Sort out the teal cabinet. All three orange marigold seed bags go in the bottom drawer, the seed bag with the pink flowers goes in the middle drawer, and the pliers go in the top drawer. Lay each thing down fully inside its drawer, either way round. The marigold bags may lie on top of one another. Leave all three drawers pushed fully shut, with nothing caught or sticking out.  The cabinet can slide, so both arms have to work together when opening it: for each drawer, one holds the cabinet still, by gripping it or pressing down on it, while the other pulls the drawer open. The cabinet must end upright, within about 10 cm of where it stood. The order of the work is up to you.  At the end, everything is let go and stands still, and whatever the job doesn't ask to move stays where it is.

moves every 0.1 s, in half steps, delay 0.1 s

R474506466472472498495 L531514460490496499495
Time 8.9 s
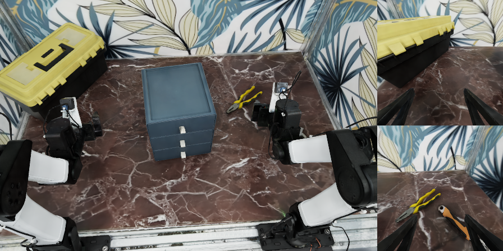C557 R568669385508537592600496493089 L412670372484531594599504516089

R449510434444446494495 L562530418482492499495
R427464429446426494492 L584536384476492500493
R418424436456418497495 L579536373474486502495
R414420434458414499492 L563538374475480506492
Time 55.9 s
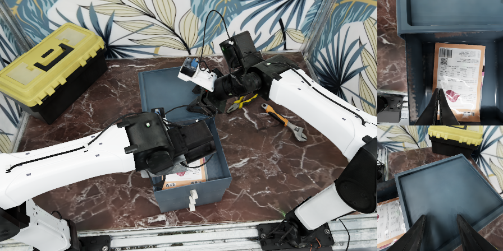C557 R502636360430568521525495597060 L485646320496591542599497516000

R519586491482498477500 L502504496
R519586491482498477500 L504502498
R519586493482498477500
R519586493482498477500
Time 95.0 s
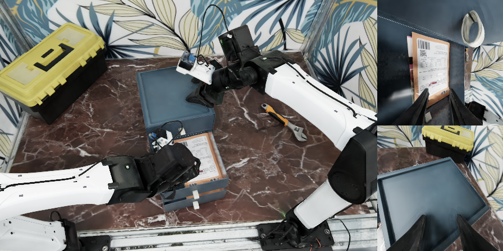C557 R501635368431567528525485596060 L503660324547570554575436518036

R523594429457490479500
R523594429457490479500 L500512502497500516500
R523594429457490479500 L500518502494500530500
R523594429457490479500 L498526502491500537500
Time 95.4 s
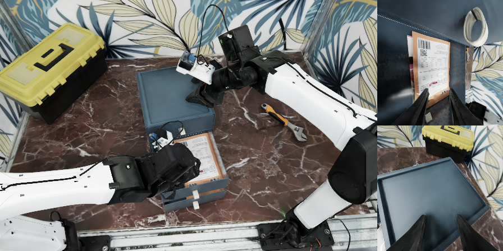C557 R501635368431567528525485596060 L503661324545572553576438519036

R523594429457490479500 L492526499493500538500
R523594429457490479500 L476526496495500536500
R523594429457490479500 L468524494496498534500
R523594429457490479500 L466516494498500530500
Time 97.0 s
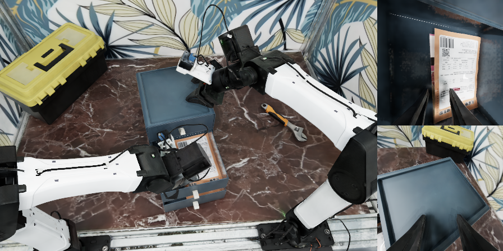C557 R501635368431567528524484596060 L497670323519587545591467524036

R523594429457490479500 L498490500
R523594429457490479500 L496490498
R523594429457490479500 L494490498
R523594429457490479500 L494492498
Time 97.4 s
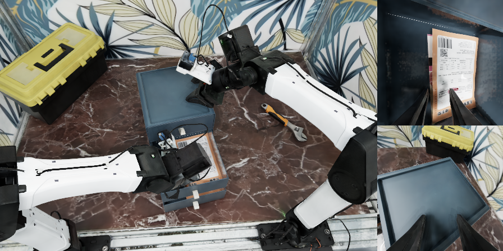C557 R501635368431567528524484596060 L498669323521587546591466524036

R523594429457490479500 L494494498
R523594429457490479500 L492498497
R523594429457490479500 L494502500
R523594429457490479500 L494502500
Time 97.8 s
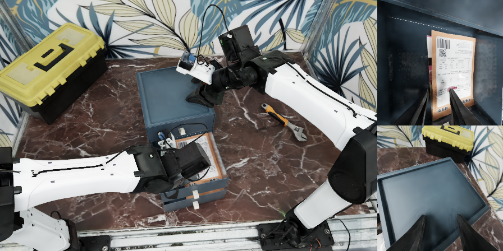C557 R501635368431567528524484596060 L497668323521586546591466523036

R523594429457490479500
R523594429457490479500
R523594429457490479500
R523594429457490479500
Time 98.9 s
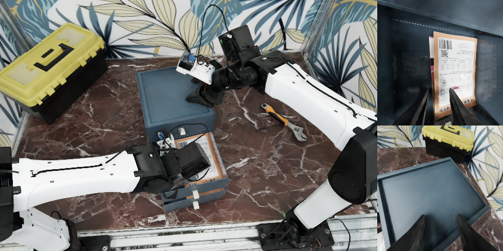C557 R501635368431567528524484596060 L497668323520586547592467523036

R523594429457490479500 L512510505
R523594429457490479500 L512510505
R523594429457490479500 L512510505
R523594429457490479500 L512510505
R523594429457490479500 L512510505
R523594429457490479500 L510508505
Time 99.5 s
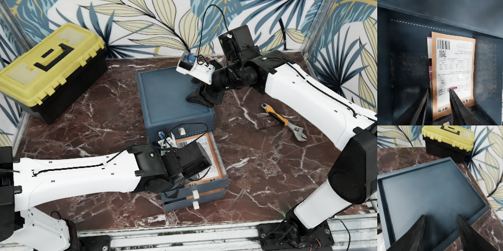C557 R501635368431567528524484596060 L497668323520586547592467523036

R523594429457490479500 L510500505
R523594429457490479500 L508496503
R523594429457490479500 L506496502
R523594429457490479500 L504496502
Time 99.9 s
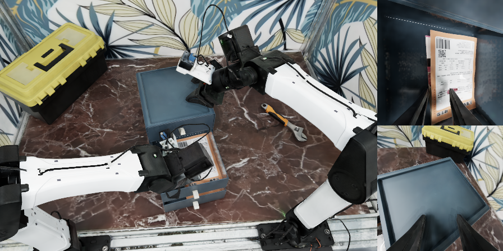C557 R501635368431567528524484596060 L498669323520586547592467523036

R523594429457490479500
R523594429457490479500
R523594429457490479500
R523594429457490479500
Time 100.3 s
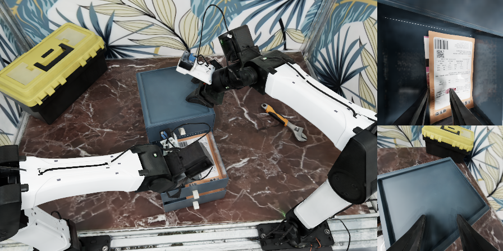C557 R501635368431567528524484596060 L499669324520586547591466522036

R523594429457490479500 L502500500
R523594429457490479500 L506500500500500498500
R523594429457490479500 L514498503502500494500
R523594429457490479500 L520494503503500490500
R523594429457490479500 L522486506505500480500
R523594429457490479500 L528476506506500472500
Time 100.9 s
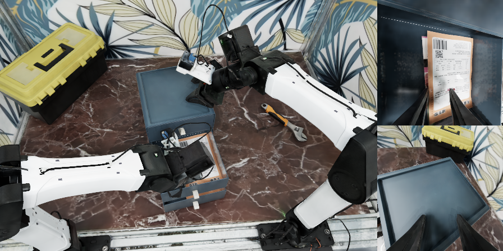C557 R501635368431567528524484596060 L499669324521586547591466522036

R523594429457490479500 L526464506509500463500
R523594429457490479500 L524452504509500455500
R523594429457490479500 L524446504512500447500
R523594429457490479500 L526442502512502441500
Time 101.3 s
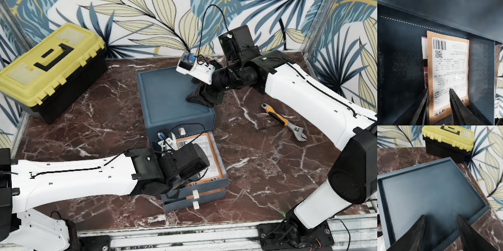C557 R501635368431567528524484596060 L499667324528582550588457521036

R523594429457490479500 L526456502507502452500
R523594429457490479500 L520470503504502468500
R523594429457490479500 L516482503501500480500
R523594429457490479500 L508492499499500488500
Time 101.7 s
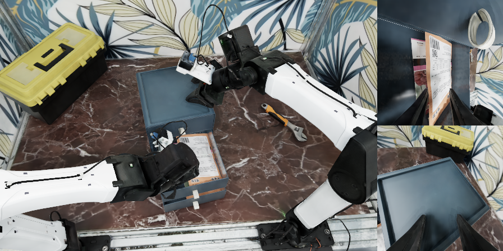C557 R501635368431567528524484596060 L502661324543572554578440518036

R523594429457490479500 L502496498499500492500
R523594429457490479500 L500498496499500492500
R523594429457490479500 L498498496498500494500
R523594429457490479500 L498496498
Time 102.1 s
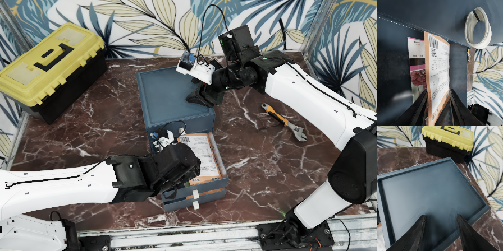C557 R501635368431567528524484596060 L503661324545571554576438518036

R523594429457490479500 L500494500
R523594429457490479500
R523594429457490479500
R523594429457490479500
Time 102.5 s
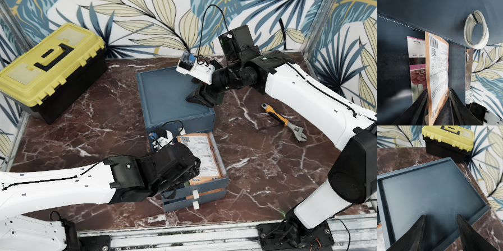C557 R501635368431567528524484596060 L503661324547570554575436518036

R523594429457490479500
R523594429457490479500 L502496502503500490500
R523594429457490479500 L504488502506500478500
R523594429457490479500 L515482509510490475500
R523594429457490479500 L531470518514480475500
R523594429457490479500 L528462524516468477492
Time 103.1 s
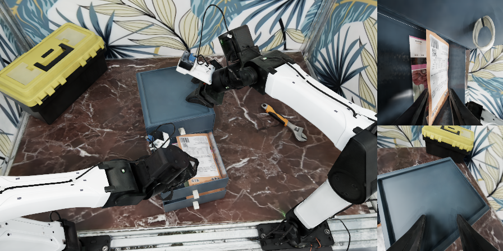C557 R501635368431567528524484596060 L502660324550566556570431519036

R523594429457490479500 L518466525517460481492
R523594429457490479500 L502464524515458485481
R523594429457490479500 L492462524515456487485
R528554416448490472500 L483470517511468491478
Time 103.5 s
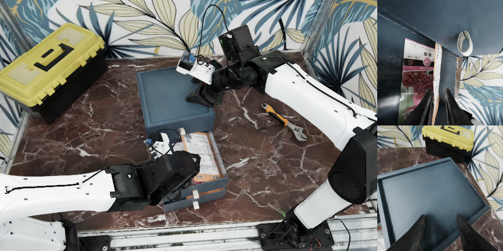C557 R501635368431567528524484596060 L504657326546558567560424525018

R535514402436490467500 L479476511508478495485
R547486409453502485487 L481472509497484482500
R554460424481514509487 L478470502488484469500
R585474406494528522474 L478460498474486468500
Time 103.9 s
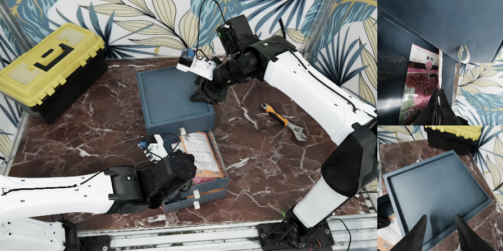C557 R504633365438575522525493597051 L501655327542556571554421530002

R608476397502538532481 L480452497464490473500
R618492388498544534472 L492450477461494483499
R614510384494544532481 L503448454465498487499
R593536382488548525480 L507434436473504490499
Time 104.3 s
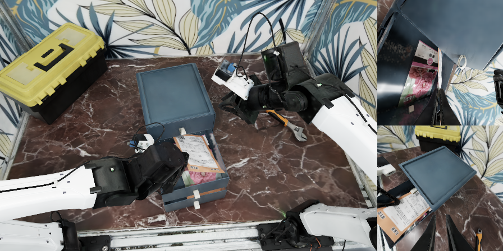C557 R524629350436565541547490588016 L498650325546563563542422547002

R575560381484550521489 L505420426480508493499
R543572397481546513500 L469416424486514505499
R520574417479542507500 L433420427491518519499
R513576433476540502500 L380456437498514522499
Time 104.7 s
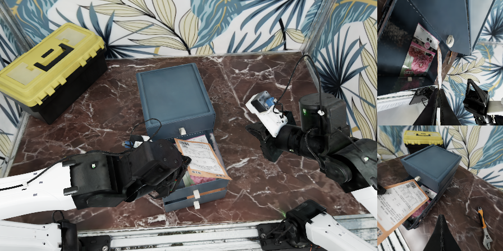C557 R535632334441555559566492574000 L499637315553565555539424552002

R520590439474546496500 L348484443504508522499
R530588442480546497500 L391502460507504515499
R534586444488546497500 L449504482507502509499
R543584453494546496500 L494510500505502510499
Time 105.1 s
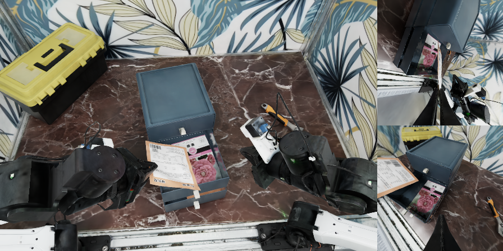C557 R532639322445558561573498568000 L481627307557562554540422549002

R549582459498546494500 L504518504503500512499
R548576467506542498500 L502512502503500510499
R544572471514536501500 L502508502503500508499
R540566469518530505500 L500508502503500508499
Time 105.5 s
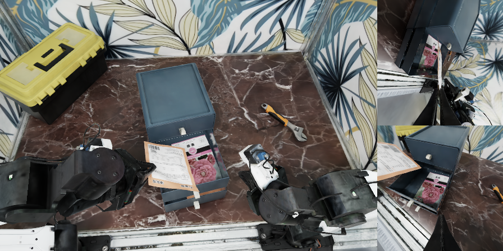C557 R531649311450558565579500561000 L481628307556563554541423549002

R538556471519528511500 L500508502503500508499
R531540486513522511500 L500506502504502506499
R524528500507516509500 L498504502
R525512516504512504500
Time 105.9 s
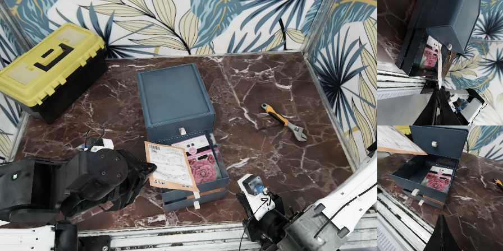C557 R530657301452552570582500557000 L481629307555564554543423548002

R527508520504506498500
R529510520507504490500
R529512520509502487500
R531512520511502485500
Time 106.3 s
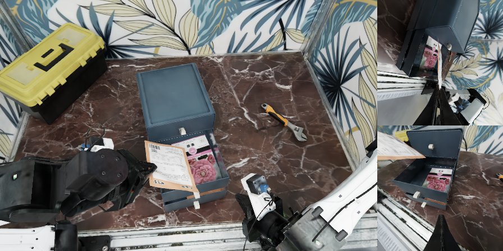C557 R530657301450551571584508554000 L481629307554564554544423547002

R531514520511500483500
R529510518511500485500
R523506516509500487500
R517502511507500488500
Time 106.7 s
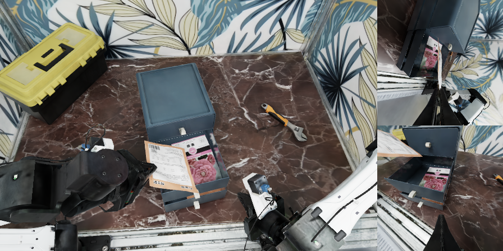C557 R532658303452550572585504553000 L481629307554564554544423547002

R512500507505500492500
R508500505502500494500
R504500502
hold
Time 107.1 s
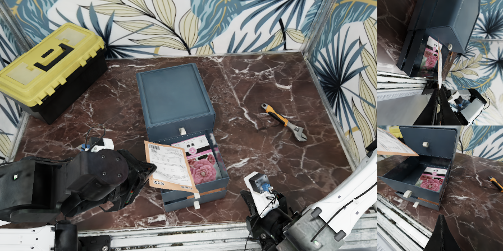C557 R534658304454550574585500553000 L481630307554564554544423547002

hold
hold
hold
hold
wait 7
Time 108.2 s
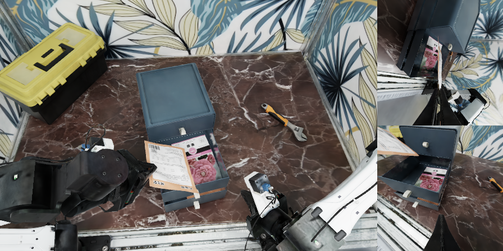C557 R534658304455550574585499553000 L481630307554564554544423547002

hold
R459504487499490518500
R417504478502482534500
R401500485509476541500
R396486493519474543500
R413476506524476534500
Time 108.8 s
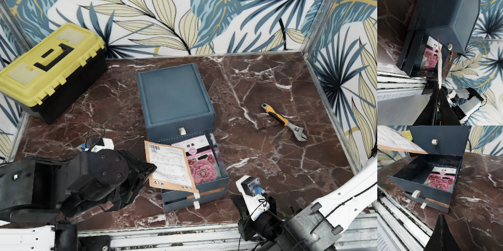C557 R526662303444546569580508559000 L481630307554564554544423547002

R428468519526480524500
R438466526525484520500
R440472524521482516500
R443478546513482509500
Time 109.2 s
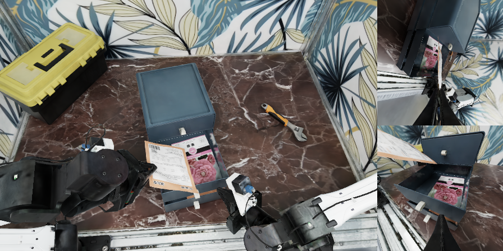C557 R519662308437533570576508565000 L481630307554564554544423547002

R445480572508486503500
R447482593504490498500
R445484594500488498500
R440480590498488500500
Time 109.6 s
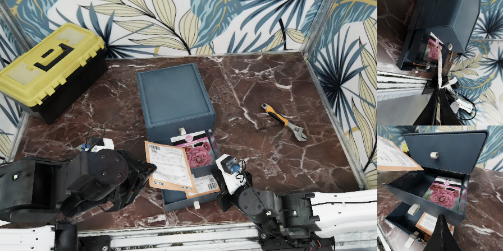C557 R516665323443536574579500561000 L481630307554564554544423547002

R435466594498490506500
R438460580501490512500
R449462567503490514500
R454460551505488516500
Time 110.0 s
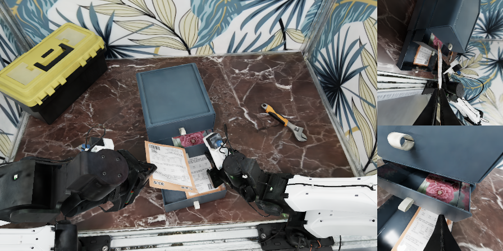C557 R512669338449546572580496559000 L481630307554564554544423547002

R459460547507490517500
R461460547509492517500
R460460549509492515500
R467464536509494515500
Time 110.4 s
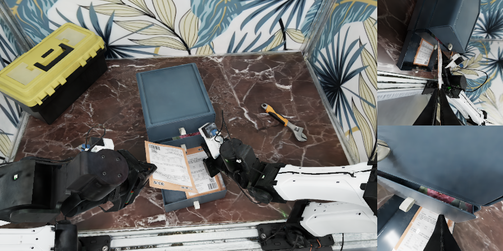C557 R510670345448548571579497561000 L481630307554564554544423547002

R474464522507496513500
R479464513509496515500
R481464513507498515500
R539492463485498489500 L545520511499506488499
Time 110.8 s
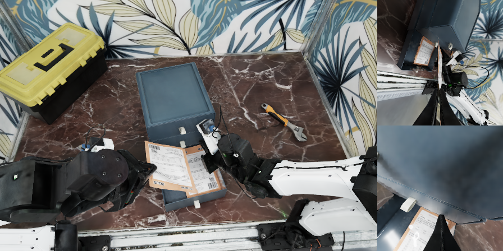C557 R509670347447548570579497562000 L481630307554564554544423547002

R599520411463500461500 L591540522498512476499
R633506399459508463500 L602576527494514477499
R645506408460518467500 L602590527491516481499
R648518422462530469500 L580580530497508480499
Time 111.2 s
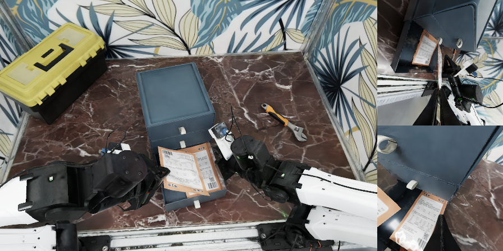C557 R521666338452559565579496562000 L489643310556566549544425550002

R649520430464540471500 L562568532502500476499
R627516433479550480500 L545560539508492474499
R603510433493556489500 L537562545510486475499
R553508438504546500500 L530544552518488479499
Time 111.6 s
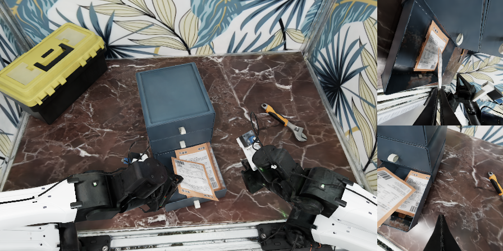C557 R539666326468571563586495550000 L495662313557567547543427553002

R523502456509542511500 L528520562527490480499
R512496467513544517500 L519506568533492486499
R506496468513542519500 L511510569539494493499
R486508447512536527500 L516498561537494509514
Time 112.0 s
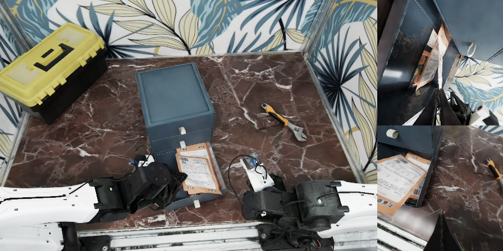C557 R541670314475572565589491545000 L498670320558560555537420548002

R467522427510532535500 L520486552536490525505
R397534425510512553500 L523480538530498526509
R336538432507494571500 L526476530527508520505
R384524472508494553500 L517494519521516520518
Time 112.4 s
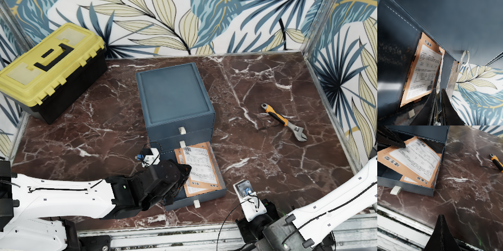C557 R534677302474567569590491543000 L500671326552557563543418538010

R458506501511496521500 L517508513517520521513
R499492516514500503500 L524508508512522523516
R511492519512502497500 L528504508508522525510
R509494517512502499500 L526504506506522526514
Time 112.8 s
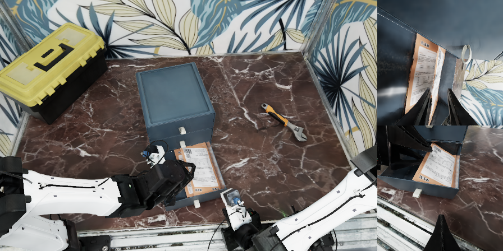C557 R525680299464562569589502545000 L502674327551560561556423529032

R509494515510502499500 L520512503504522532509
R507494515510500499500 L504526498499520536508
R507494515510500499500 L496530498495518538500
R507496513508500499500 L488532495493514540506
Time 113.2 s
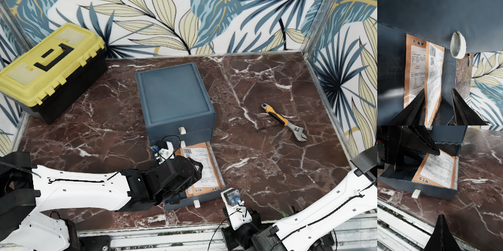C557 R525680300464561570589501545000 L505676327548567557568431523045

R503496508 L486534497493514540500
R502498504 L482530497491510539500
L478528496491506539500
L476524496491504539500
